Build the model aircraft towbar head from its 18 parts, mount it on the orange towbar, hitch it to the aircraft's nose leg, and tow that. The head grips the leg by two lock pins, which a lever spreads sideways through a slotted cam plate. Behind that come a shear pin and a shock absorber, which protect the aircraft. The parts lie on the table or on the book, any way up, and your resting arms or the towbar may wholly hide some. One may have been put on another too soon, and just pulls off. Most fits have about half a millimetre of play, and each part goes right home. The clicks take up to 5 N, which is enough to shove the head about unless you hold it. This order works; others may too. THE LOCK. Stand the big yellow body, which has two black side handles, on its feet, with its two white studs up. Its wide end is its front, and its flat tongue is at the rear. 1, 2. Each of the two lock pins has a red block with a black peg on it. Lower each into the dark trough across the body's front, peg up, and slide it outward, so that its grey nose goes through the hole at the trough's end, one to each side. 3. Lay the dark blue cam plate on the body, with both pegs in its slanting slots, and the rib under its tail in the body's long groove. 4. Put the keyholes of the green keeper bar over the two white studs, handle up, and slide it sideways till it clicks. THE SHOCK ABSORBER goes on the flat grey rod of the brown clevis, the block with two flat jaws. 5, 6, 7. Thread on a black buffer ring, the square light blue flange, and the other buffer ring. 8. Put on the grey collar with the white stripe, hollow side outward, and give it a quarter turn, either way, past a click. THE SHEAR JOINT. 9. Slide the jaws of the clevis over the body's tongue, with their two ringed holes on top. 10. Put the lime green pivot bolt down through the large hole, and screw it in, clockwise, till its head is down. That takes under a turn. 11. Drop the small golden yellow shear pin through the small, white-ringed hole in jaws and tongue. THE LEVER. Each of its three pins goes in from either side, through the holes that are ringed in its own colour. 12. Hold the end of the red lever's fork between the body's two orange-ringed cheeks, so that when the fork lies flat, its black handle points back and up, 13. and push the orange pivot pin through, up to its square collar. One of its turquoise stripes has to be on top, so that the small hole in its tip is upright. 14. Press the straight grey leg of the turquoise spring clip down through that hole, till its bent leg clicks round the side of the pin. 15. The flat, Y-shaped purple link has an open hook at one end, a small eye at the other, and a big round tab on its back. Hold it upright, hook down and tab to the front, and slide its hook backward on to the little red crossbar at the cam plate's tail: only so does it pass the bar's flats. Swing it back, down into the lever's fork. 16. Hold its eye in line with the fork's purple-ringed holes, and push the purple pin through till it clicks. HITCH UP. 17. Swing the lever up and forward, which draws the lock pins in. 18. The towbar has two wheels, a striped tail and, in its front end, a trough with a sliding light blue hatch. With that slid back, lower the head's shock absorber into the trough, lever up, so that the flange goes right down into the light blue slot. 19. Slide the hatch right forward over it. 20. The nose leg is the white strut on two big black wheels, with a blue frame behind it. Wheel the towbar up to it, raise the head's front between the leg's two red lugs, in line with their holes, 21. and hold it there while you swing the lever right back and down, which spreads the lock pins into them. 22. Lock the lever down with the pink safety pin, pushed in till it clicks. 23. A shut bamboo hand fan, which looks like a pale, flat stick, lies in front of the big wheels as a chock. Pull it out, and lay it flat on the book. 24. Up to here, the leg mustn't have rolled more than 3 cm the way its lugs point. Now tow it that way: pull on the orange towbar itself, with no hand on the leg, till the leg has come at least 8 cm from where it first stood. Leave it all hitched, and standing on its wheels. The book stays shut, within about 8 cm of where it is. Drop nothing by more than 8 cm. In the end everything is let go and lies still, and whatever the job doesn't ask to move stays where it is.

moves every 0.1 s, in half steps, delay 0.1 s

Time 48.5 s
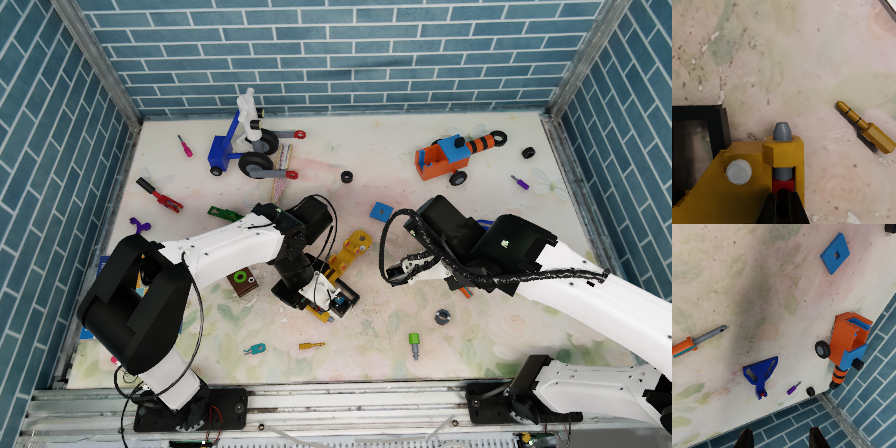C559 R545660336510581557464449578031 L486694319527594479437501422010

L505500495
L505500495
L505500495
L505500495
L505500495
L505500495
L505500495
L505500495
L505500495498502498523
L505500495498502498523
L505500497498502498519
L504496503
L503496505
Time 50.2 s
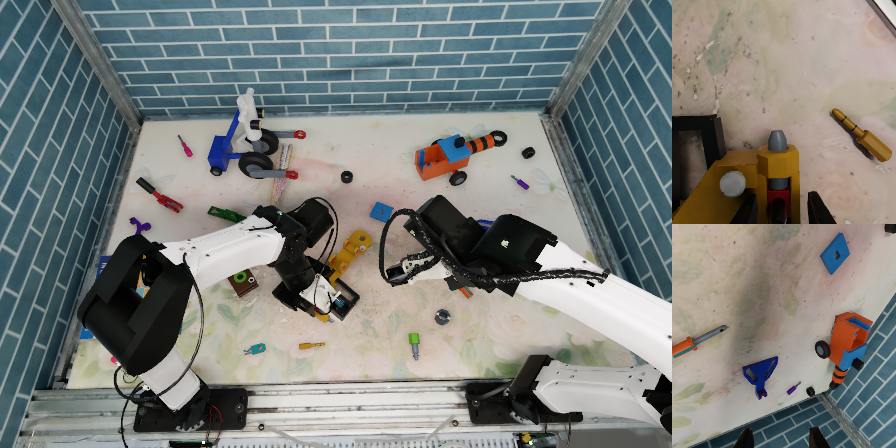C559 R545660336510581557464449578031 L486695318528593477436500423030

L483428522503496505500
L472412524505494509500
L452430540512488518500
L434454553516484529500
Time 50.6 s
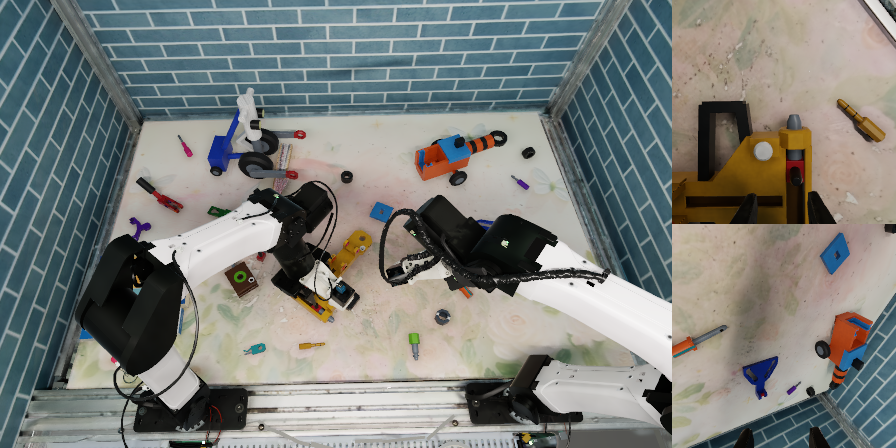C559 R545660336510581557464449578031 L486684323528594480438502421030

L433480549514484530500
L426492554516482532500
L423498562517480535500
L429502559515480534500
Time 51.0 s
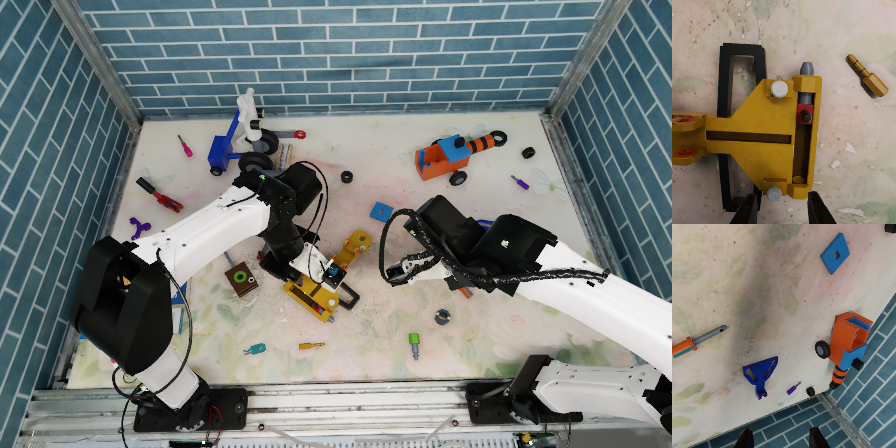C559 R545660336510581557464449578031 L477682332517598490445501416030

L427502562517480535500
L420500564517480537500
L425498558515480534500
L423500558515480534500
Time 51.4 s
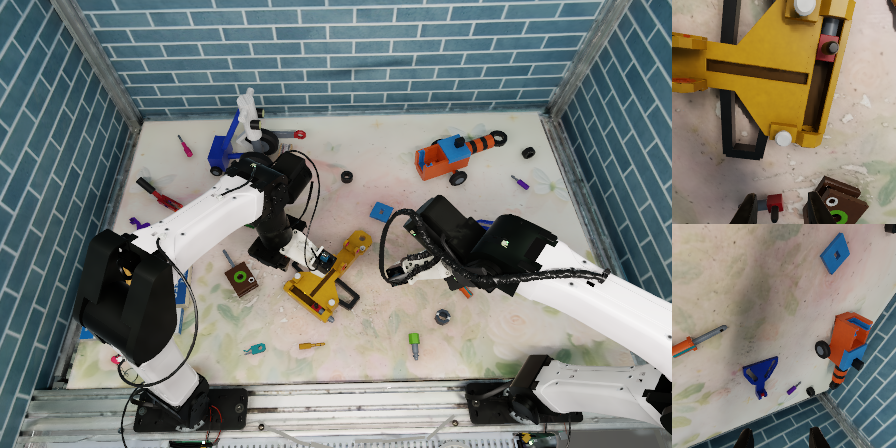C559 R545660336510581557464449578031 L468682341505600498453500412030

L429502549514484532500
L431502543514484530500
L440500540513486526500
L453498534511488522500
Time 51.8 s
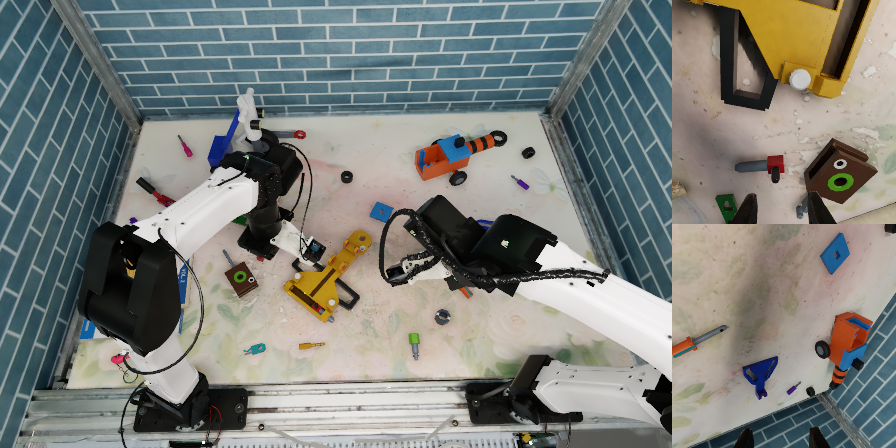C559 R545660336510581557464449578031 L461683345495600501458499409030

L461502531510490518500
L466506526510492516500
L468508524510492514500
L471512522508492513500
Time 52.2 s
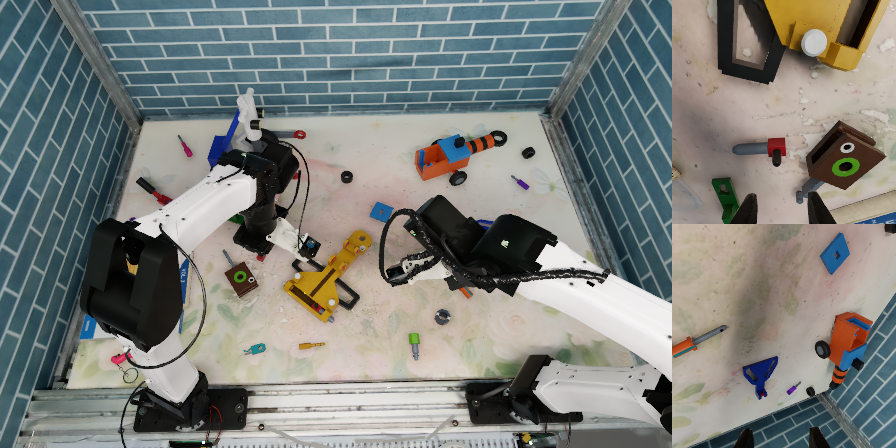C559 R545660336510581557464449578031 L459684348491600504460500408030

L469516518506492513500
L468520514504492515500
L470518512504494513500
L475512509505494511500
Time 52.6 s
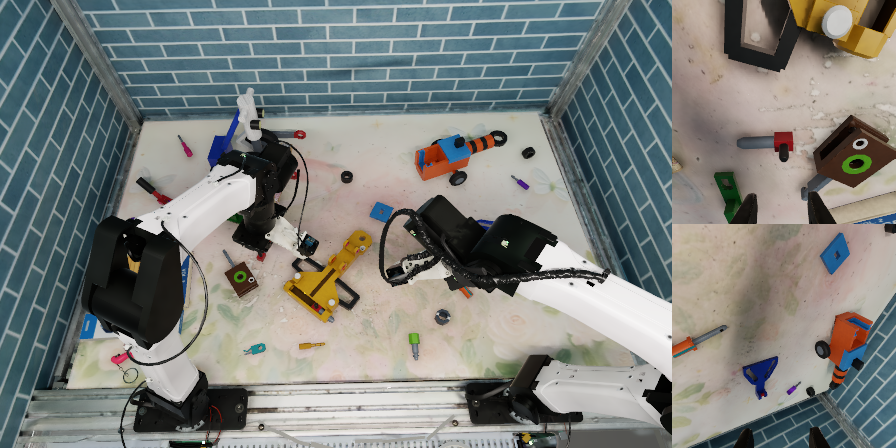C559 R545660336510581557464449578031 L457686350489599506461501408030

L477508507503494510500
L477506505503496510500
L479504505503496510500
L479504505503496508500
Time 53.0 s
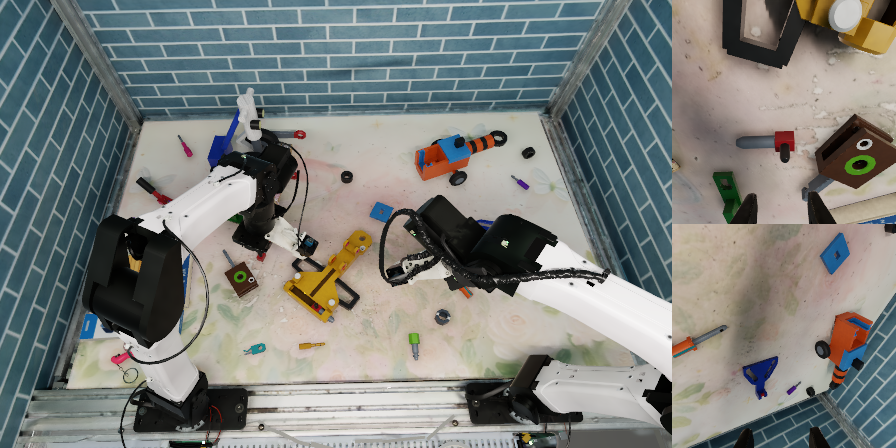C559 R545660336510581557464449578031 L456686351487599507462501408030

L481504503501496508500
L488504500501496506500
L494502499
hold
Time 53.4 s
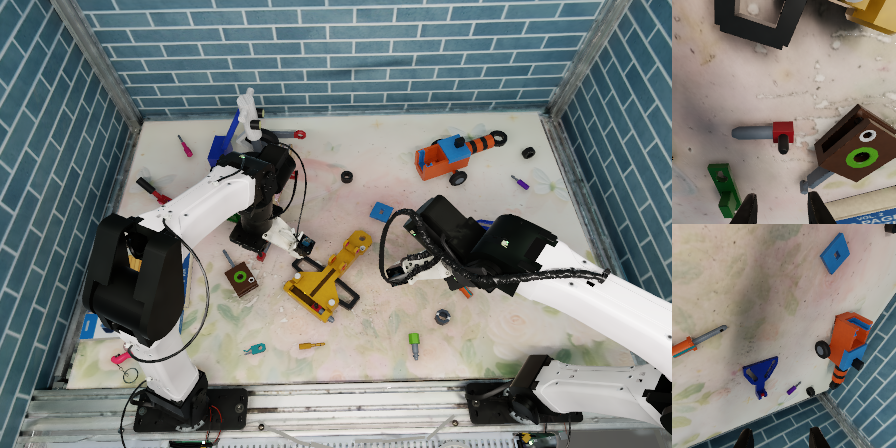C559 R545660336510581557464449578031 L454687351484598507464500407030

hold
hold
hold
L502518500
L502532500498502498500
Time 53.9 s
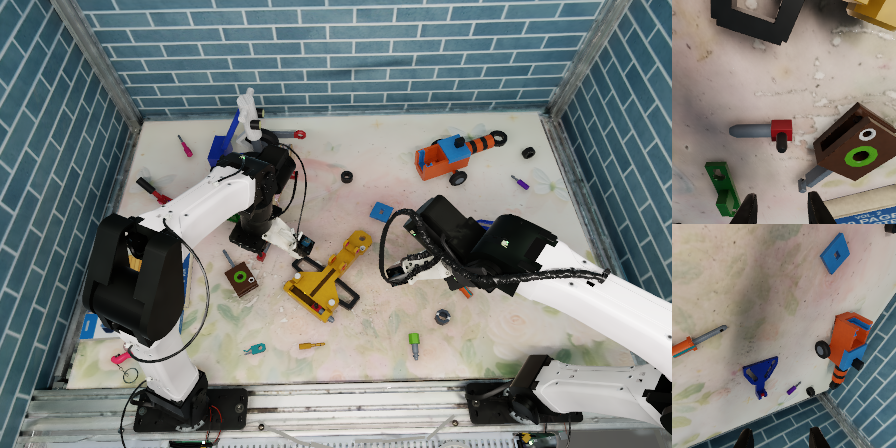C559 R545660336510581557464449578031 L454688351483598507464500407030

L502542500
L503534505
L505528509
L505522511
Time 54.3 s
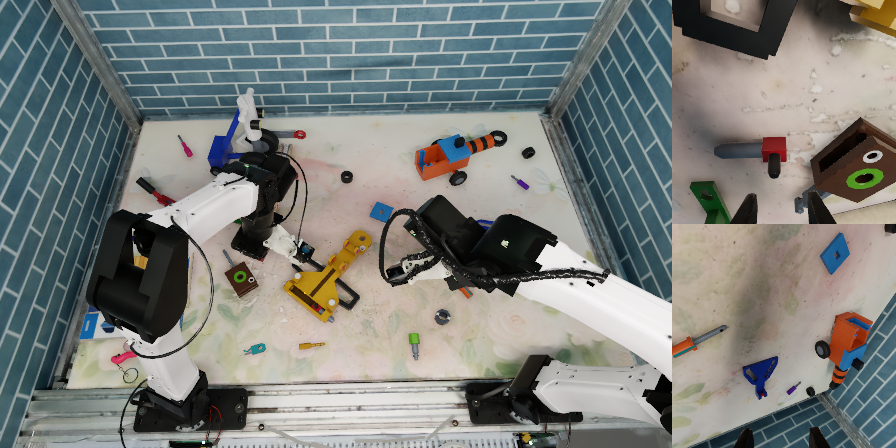C559 R545660336510581557464449578031 L453693350483598506464499407030

L503520508
L501520506
L499520504
L499520504
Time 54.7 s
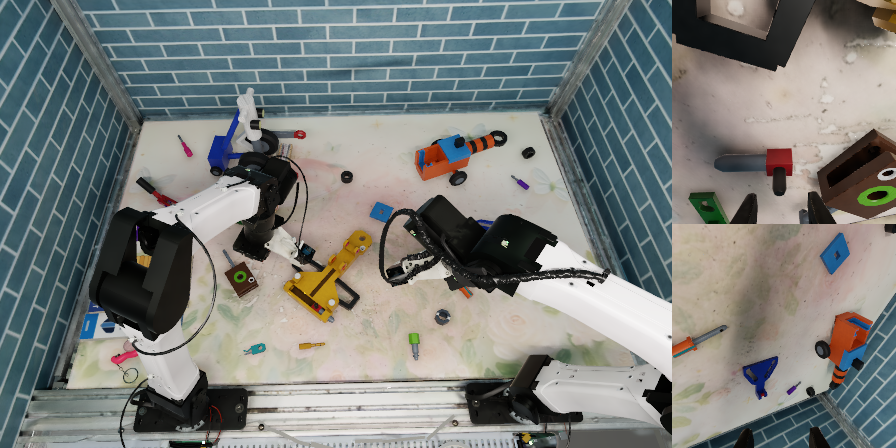C559 R545660336510581557464449578031 L453696351483598506464500407030

L499518504
L501512506
L501506504
L502504502
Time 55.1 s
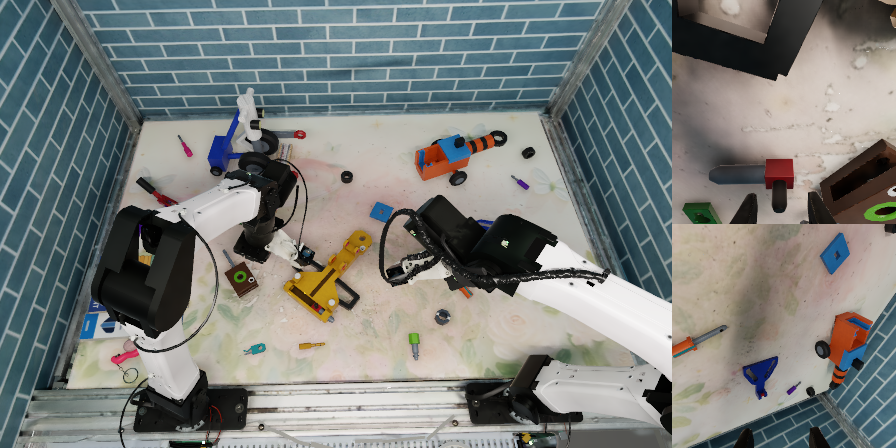C559 R545660336510581557464449578031 L453698351483598507464500407030

hold
hold
L502502500498502498469
L502502500498502498469
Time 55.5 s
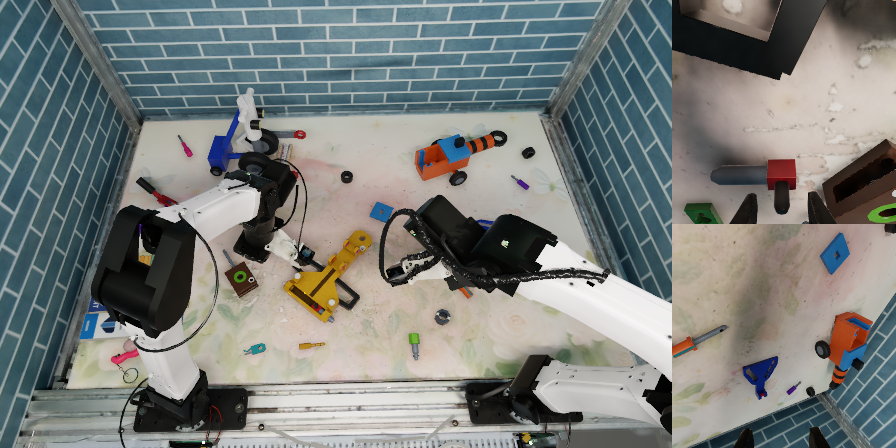C559 R545660336510581557464449578031 L453698351483598507464500407010

L502500500498502498487
L502500498498502498493
L502500500500500498493
L502500498500500498493
